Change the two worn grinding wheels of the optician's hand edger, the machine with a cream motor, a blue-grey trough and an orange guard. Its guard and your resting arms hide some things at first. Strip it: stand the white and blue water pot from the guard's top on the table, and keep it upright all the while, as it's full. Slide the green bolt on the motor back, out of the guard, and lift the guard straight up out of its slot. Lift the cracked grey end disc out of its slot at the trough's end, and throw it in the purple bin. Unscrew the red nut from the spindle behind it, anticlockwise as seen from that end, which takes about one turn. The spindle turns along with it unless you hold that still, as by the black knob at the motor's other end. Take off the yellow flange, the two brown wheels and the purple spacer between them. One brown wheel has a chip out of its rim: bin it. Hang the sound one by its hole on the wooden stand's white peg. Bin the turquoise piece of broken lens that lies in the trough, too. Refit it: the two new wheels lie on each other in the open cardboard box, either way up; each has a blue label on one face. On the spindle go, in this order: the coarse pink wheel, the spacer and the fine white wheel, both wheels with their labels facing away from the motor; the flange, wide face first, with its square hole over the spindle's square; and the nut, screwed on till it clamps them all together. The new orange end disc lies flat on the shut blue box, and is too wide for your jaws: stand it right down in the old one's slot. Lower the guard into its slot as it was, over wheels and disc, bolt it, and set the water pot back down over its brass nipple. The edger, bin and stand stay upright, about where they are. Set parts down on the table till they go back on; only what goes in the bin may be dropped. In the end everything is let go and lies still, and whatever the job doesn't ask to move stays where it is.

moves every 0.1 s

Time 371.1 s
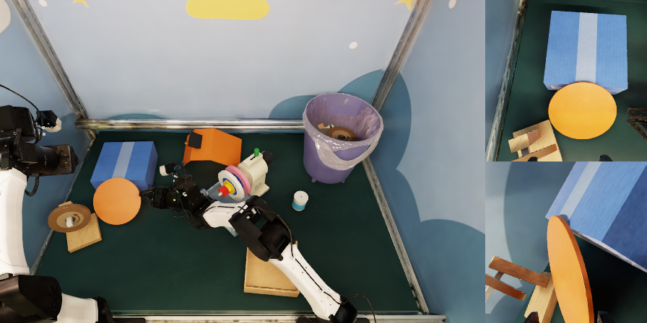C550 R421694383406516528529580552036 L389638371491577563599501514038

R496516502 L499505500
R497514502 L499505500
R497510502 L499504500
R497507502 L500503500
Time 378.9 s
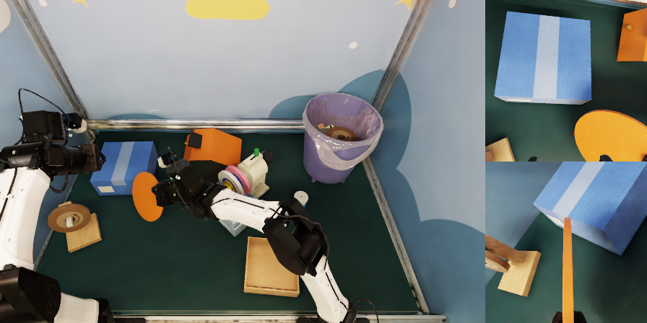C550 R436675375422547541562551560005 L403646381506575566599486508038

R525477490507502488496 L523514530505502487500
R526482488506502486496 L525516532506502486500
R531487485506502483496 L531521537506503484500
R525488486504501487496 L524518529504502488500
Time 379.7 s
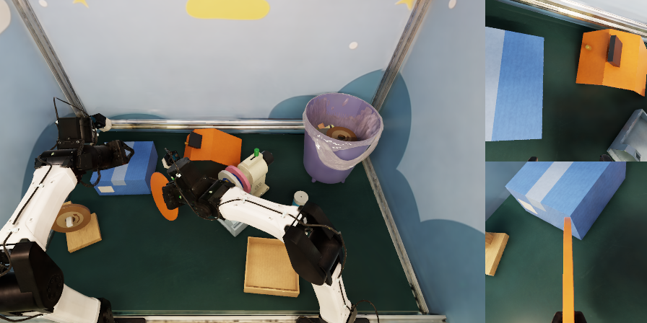C550 R447671371436559549573529561005 L416655395522566571594465503038

R528485487505502486496 L527512528504503488500
R531486487505503485496 L530508529505502487500
R534486486506503482496 L538511533505503485500
R537484485507504481496 L542514534504504484500
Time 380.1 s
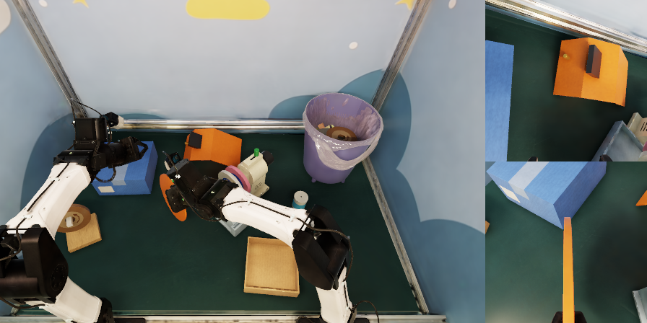C550 R454669369446565554578514561005 L426659403532560573589454498038

R538482486507504481496 L541514534504504484500
R539482487507504481496 L541511533504503484500
R532484491505503486496 L529506525503502488500
R533483491505503485496 L529508525504503488500
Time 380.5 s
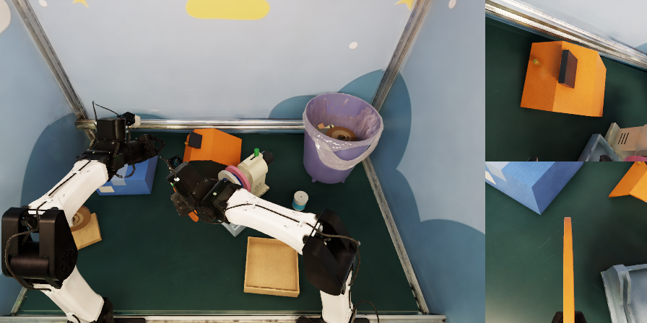C550 R460668367456569558580500560005 L436663410540554574583445495038

R535481491506504484496 L529510528504504487500
R538479490507504482496 L534514533505505486500
R536478493507504484496 L533522535504506485500
R534478497507504486496 L527522537506506484500
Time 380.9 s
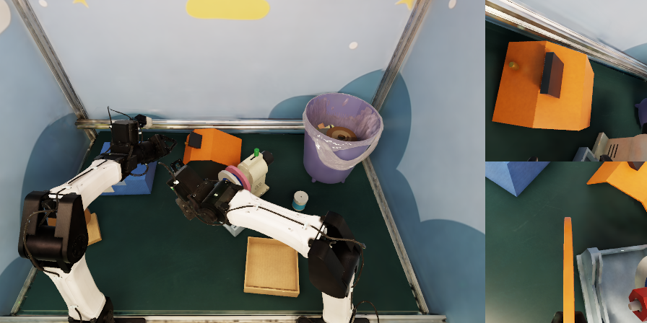C550 R468668365469572562580485557005 L445671418549548573576435491038

R532480500506504488496 L521517537507506483500
R526486504505503491496 L514517537508506484500
R521490507504502494496 L509514534509506485500
R517493508503502497496 L506511530509506487500
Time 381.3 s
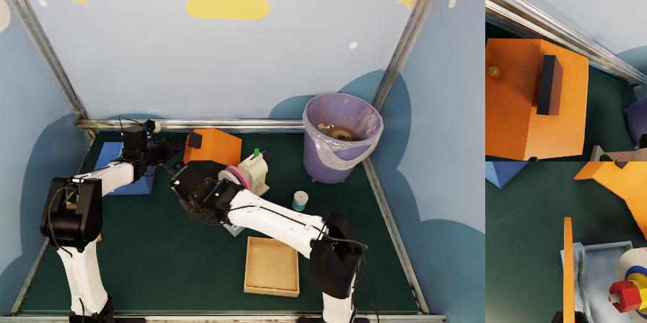C550 R471668367475572565579477556005 L449681427558539571566426487038

R516494508502502498496 L501509525508505489500
R514495506502502498496 L498506522507505490500
R511494503 L498504518507504492500
R510494501 L499504515505504493500
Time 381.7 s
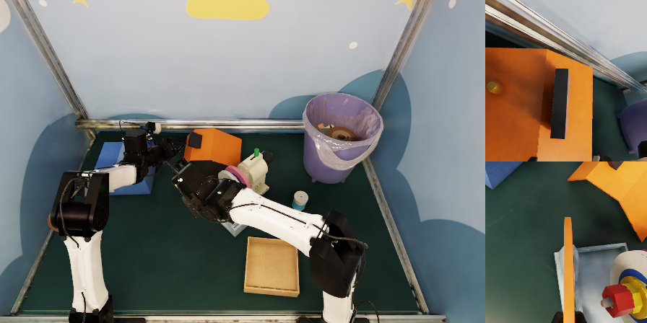C550 R472668369475571566579476556005 L449685432563531571559421482038

R510495501 L500505513504503494500
R510496501 L499505512503503495500
R511496501 L499505510503503496500
R511498503 L498504508502502497500
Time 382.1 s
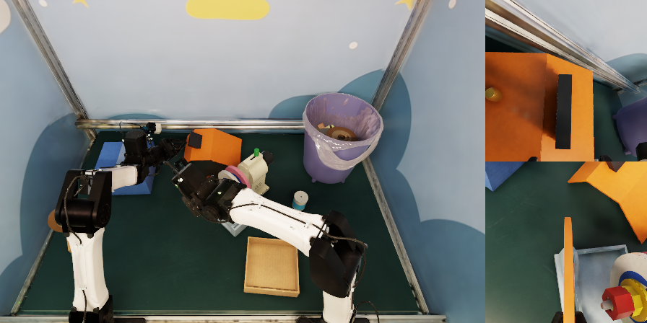C550 R472668369475571566579476556005 L449686434565528571556420479038

R511500505 L498503507502502498500
R510501505 L499502506
R509501503 L499503506
R509502501 L498505506
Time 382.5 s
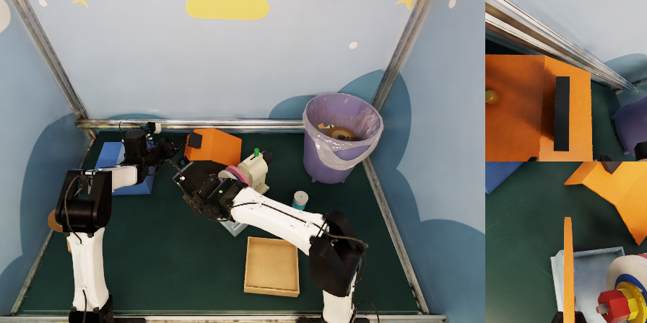C550 R473668371475570567580476555005 L449686434566526571556420478038

R508502499 L498505506
R509502499 L498505504
R509501499 L499503502
R509501499
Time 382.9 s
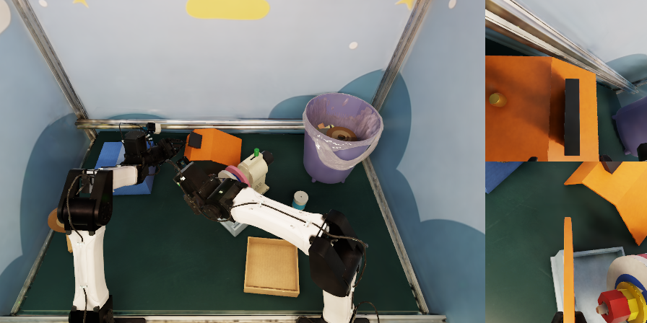C550 R473669371475570567580476555005 L448688435567526570555419478038

R508501499 L501498501
R507500498
R506499498
R504498498
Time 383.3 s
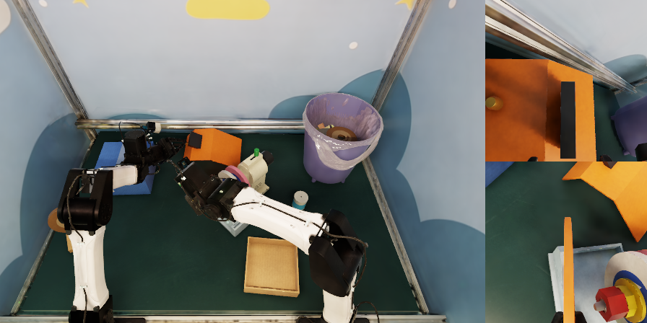C550 R474670371477571566580475555005 L449687435567525570554419477038

R503497499
R502496500
R501495500
R501495500
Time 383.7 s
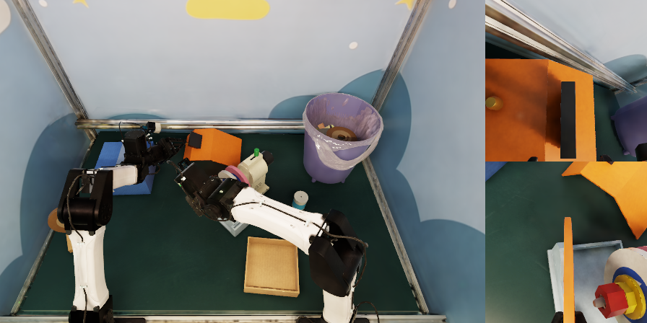C550 R475670370477572566579474555005 L449687435567525570554419477038

R501495501
R500496501
R500497501
hold
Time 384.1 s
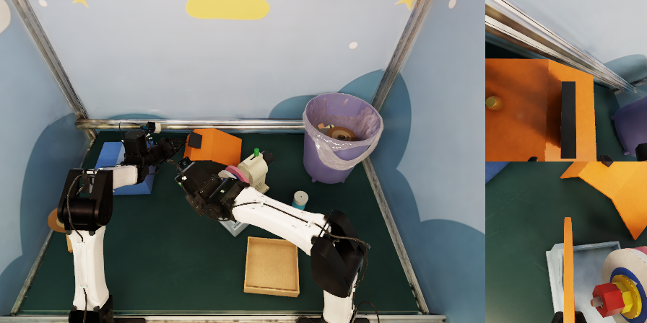C550 R475669370477571566580474555005 L449687435567525570554419477038

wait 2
R498501502
R497503503
R496505505
R495507506
R493508507
R491510507
R491510506
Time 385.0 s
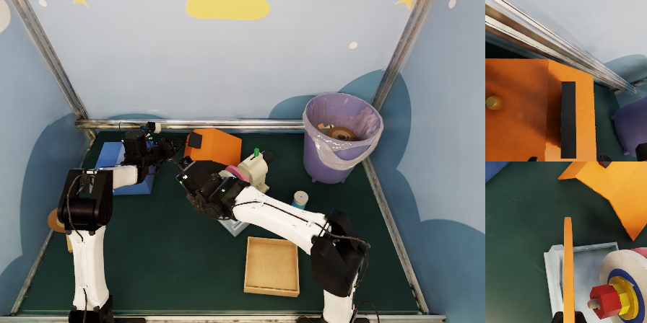C550 R475669371477571567580474554005 L449687435567525570554419477038

R491511505
R490511503
R488512501
R487512500
R487513500
R487512500
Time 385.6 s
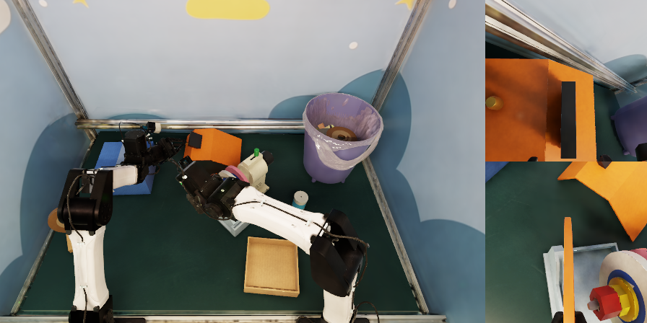C550 R475669372478571567580474554005 L449687435567525570554419477038

R486511499
R485511499
R484511498
R485510499
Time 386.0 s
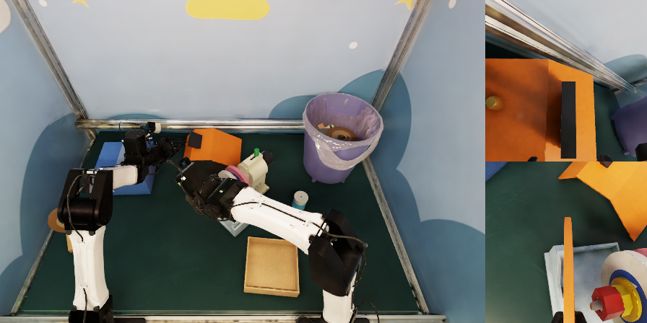C550 R475670371478571567580473554005 L449687435567525570554419477038

R486510500
R487509500
R487509500
R489508500
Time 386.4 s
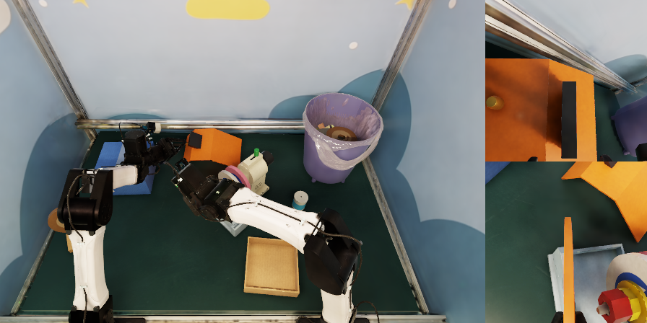C550 R473671371479571567580473554005 L448687435567525570554419477038

R493505500
R494501499
R495500498
R495500498
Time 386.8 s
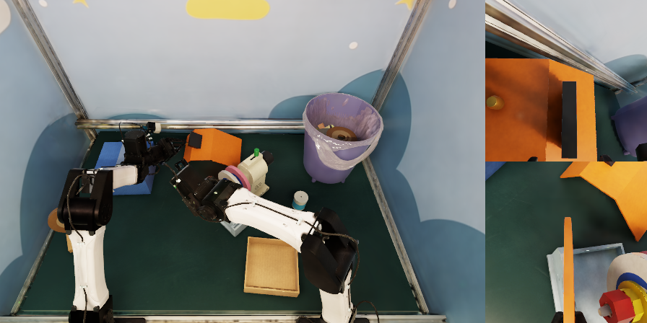C550 R473672372479571568580473553005 L448687435567525570554419477038

R495500499
R495500499
R496500499
R496500499
R496500499
R496500499
R496500499
R496500499
R496500499
R496500499
R497500499
R497500499
R497500499
R500500503498497503496
R503501506497496505496
R505501508495495506496
R506501509494493508496
R506501508494493508496
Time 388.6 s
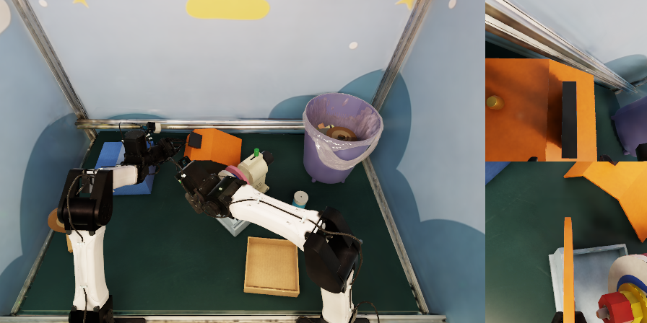C550 R474672373475573564580478556005 L448687435567525570554419477038

R506502508494492508496
R506502507495492507496
R508503508495493507496
R508503507495493507496
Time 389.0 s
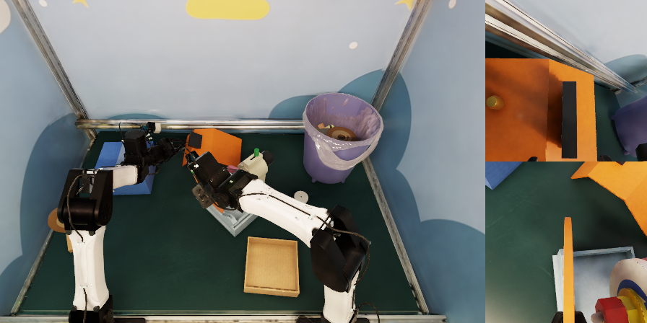C550 R476671375467574558578487561005 L448687435567525570554419477038

R508503507495493506496
R508503508495493506496
R508504508496493506496
R509504508496493505496
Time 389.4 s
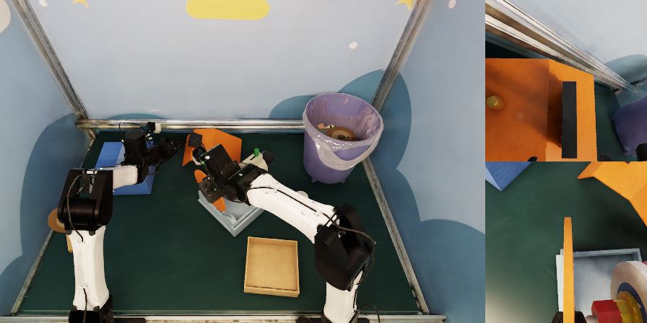C550 R478671377460575552576496565005 L448687435567525570554419477038

R509505509496493505496
R507504507498494503496
R505505505500496502496
R503505503
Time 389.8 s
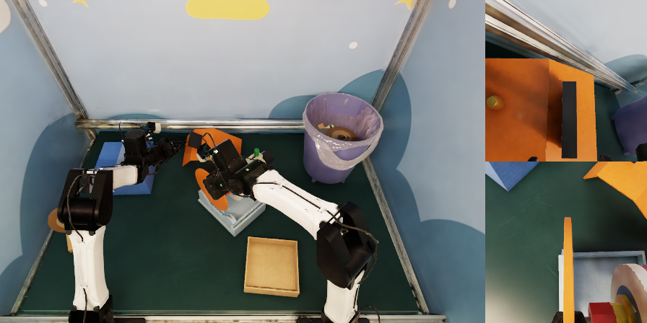C550 R480671379455575548573501568005 L448687435567525570554419477038

R503505503
R505506501
R506508500
R508509498
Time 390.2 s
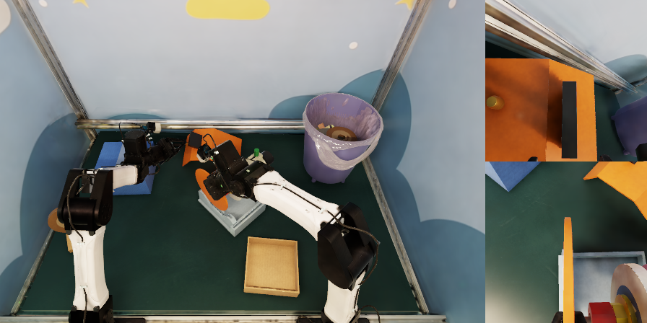C550 R480671378454575548573501568005 L448687435567525570554419477038

R509510497
R510511496
R511512495
R512513494
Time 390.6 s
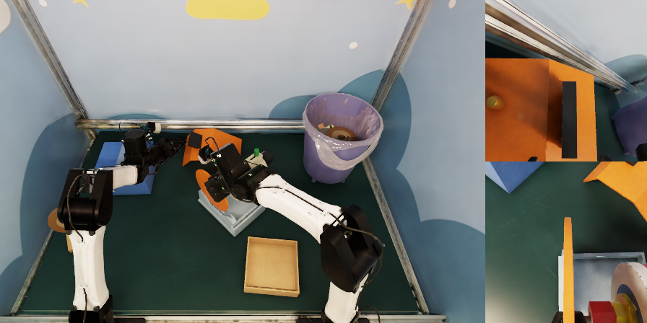C550 R480671378453573550573500568005 L448687435567525570554419477038

R513514493498499497496
R514515493497499497496
R515516491497499496496
R515518491497499496496
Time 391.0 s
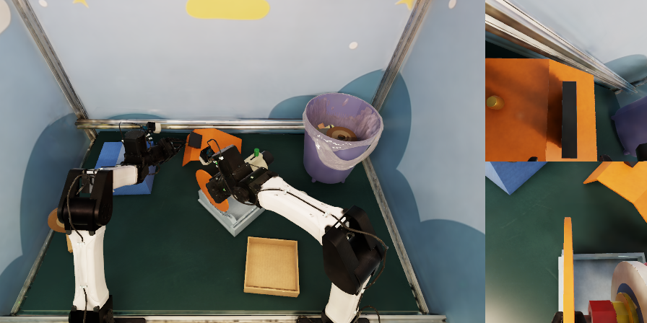C550 R481672377452571551573501568005 L448687435567525570554419477038

R515520491496499496496
R514520492496499495496
R514519492495499495496
R514519492495499494496
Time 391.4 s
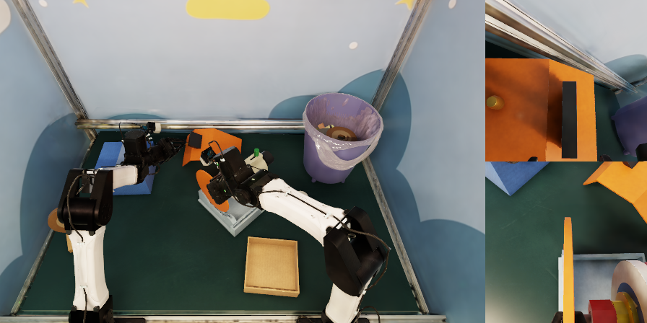C550 R481672377451570552573501568005 L448687435567525570554419477038

R514519492495499494496
R514519492495499494496
R514519492495499494496
R513519492495499494496
R512518492495500494496
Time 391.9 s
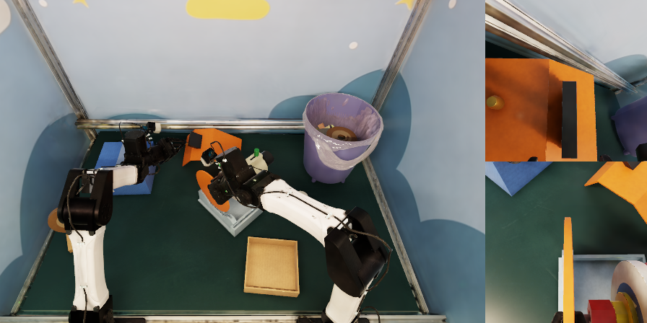C550 R481672377450569551572501570005 L448687435567525570554419477038

R511518492495500494496
R511517493494501494496
R511517493494501494496
R511516493494501494496
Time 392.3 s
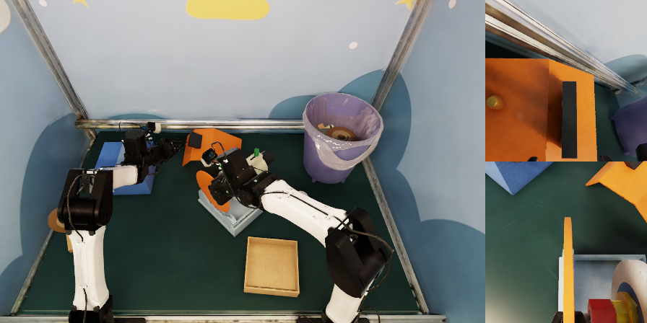C550 R482672377449569551571501570005 L448687435567525570554419477038

R510516493494501494496
R510515494495502494496
R508514495496502494496
R507511497497502496496
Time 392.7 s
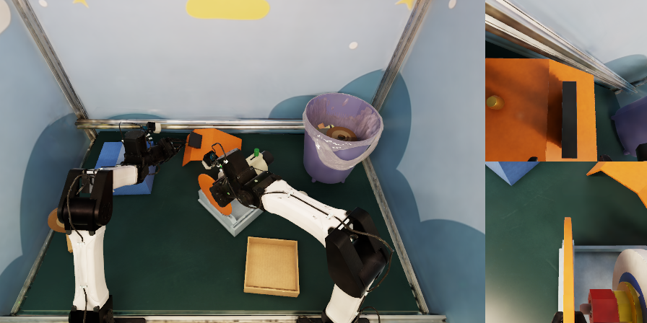C550 R483674376451572549571501570005 L448687435567525570554419477038

R505508499498501496496
R504507500499501497496
R504506500499501497496
R502504502
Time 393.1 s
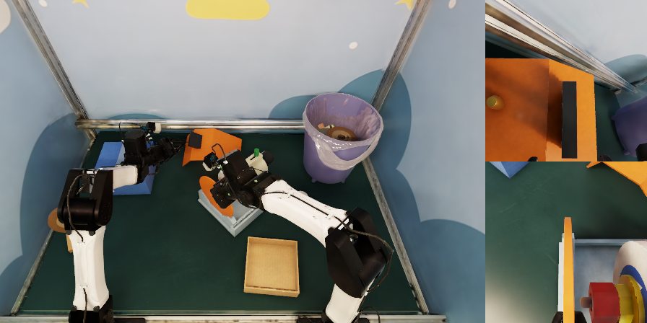C550 R484675375452574547571501570005 L448687435567525570554419477038

R502503502
R501503502
R501503502
R501503502
R501503502
R501503502
R501503501
R501503501
R501502502
R501503502
R501503501500501499530 L505502504
R501503501500501499530 L510504508500502500500
R500499502501501500521 L512505513
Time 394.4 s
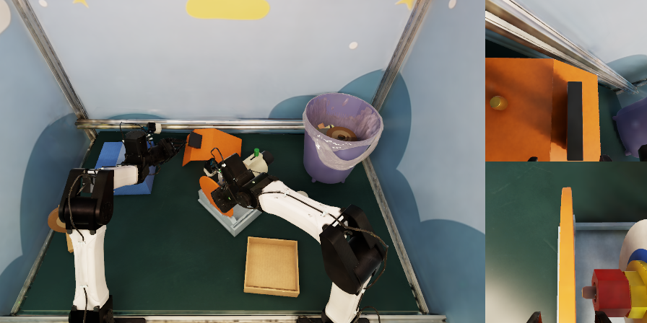C550 R486683373457580542571501570033 L449689437567526570555419478038

R496480507506501504500 L513503515
R498459504509501507500 L516500514
R503449498509500508500 L516499514
R508442492508500507500 L514499513
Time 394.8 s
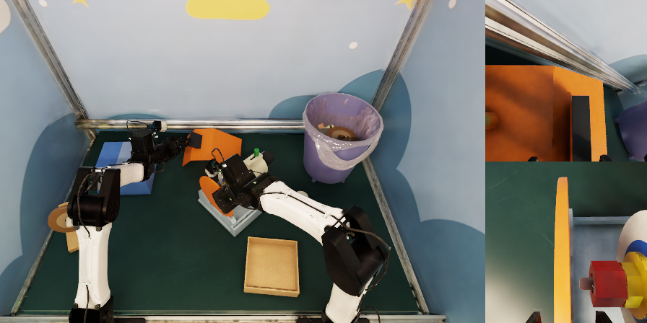C550 R487679372457579544572501569034 L453691441568525569554420476038

R512441487506500506500 L512500512
R517448487504499504500 L510500510
R521454488503499503500 L510499510
R530462496503496503500 L508498507
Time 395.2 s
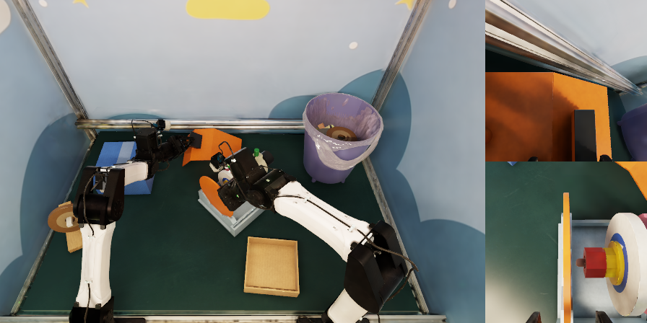C550 R492668368455577546571500570034 L455692443567526569555420476038

R538467503503494504500 L506496505
R542470508503491504500 L504496503
R541474506503489505500 L503496503
R537477503503486505500 L503495503
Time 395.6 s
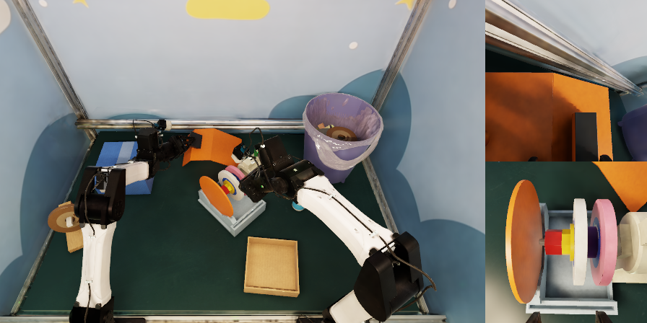C550 R507663372453577544570501571034 L456692444567526569555420477038

R535476502504485505500 L503495503
R535476502504484506500 L503496503
R534475503505484506500 L503498501
R534474503506484507500
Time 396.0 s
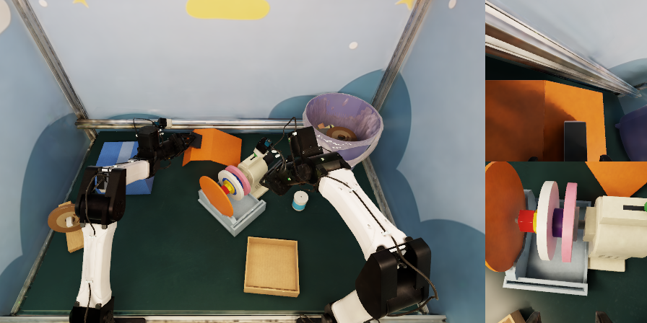C550 R522660375448575541564503577034 L456691444568525569554419476038

R533477503507483507500 L500502500499501500461
R533482503506483507500 L499501500500501500461
R532487504505483507500 L499501500500501500484
R532490504505484507500 L497503500499500500488
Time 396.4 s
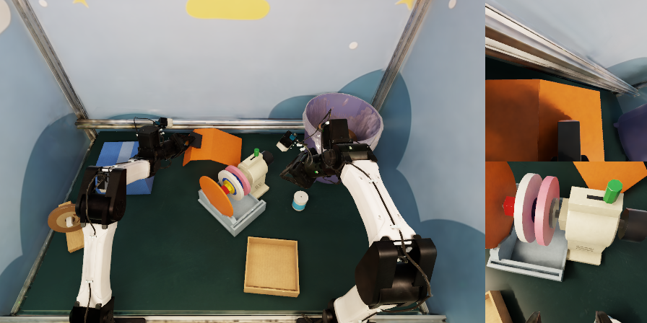C550 R536657379442572538556502583034 L457690444568525569554419476012

R532490504506484508500 L498503500499500500488
R532489503507485508500 L499503499499500500488
R518488500506487507500 L500503499
R504489496504490506500 L500503499
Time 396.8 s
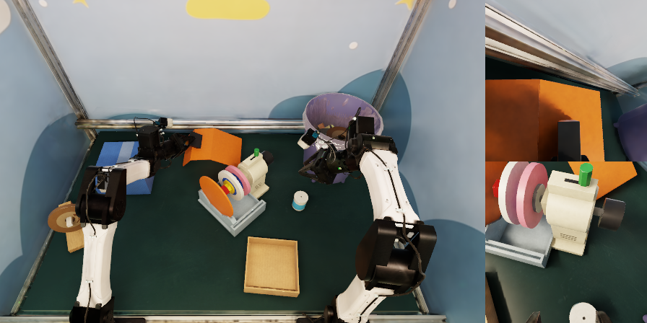C550 R548657382437569536549500587034 L457690444568525569554419476012

R494489494503492505500 L500495499
R492489495502494505500 L500486499
R494490497502496505500 L500477499
R494491498502497505500 L500469498
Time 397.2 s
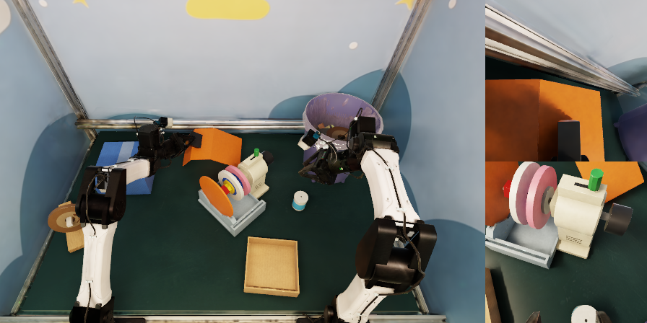C550 R547656380434567534546500589034 L457690445568525569554419476012

R496493499501498504500 L499456492503498503490
R498494500 L498443486506496505490
R499496500 L497445487507496505490
L498434485512496507490
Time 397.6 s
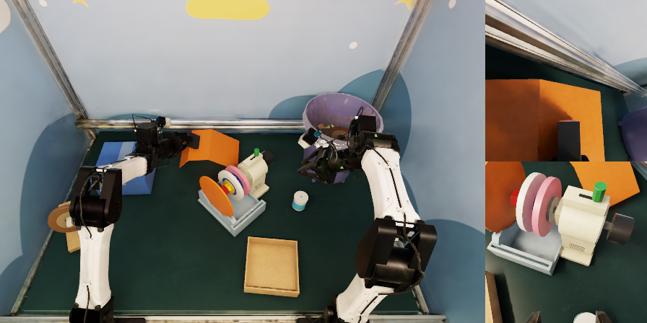C550 R546654380431564533544500590034 L455688442564533569559421484012

L500423484518496508490
L502425486518497507490
R501502500 L503427493519499504490
R501502500 L502428496520499503490
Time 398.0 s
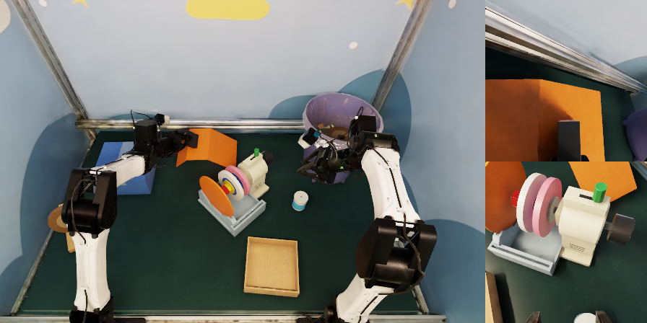C550 R546654380431564533543500590034 L455682438560536572564425483012

L500426490520497505490
L501429490519498504490
L503429492518499503490
L504419490521499504490
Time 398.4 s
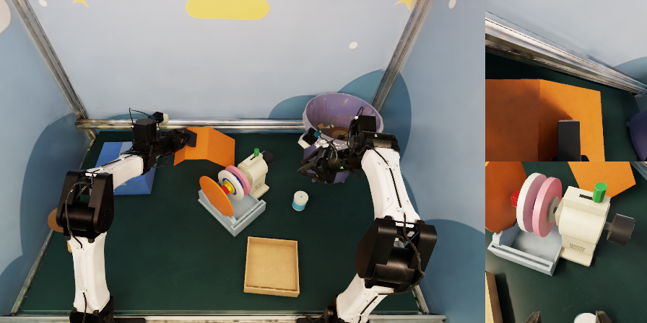C550 R546654380431564533543500590034 L454679436556537574568429483012

L502427491519499503490
L502427489519498503490
L502419486520497505490
L502427487519498504490
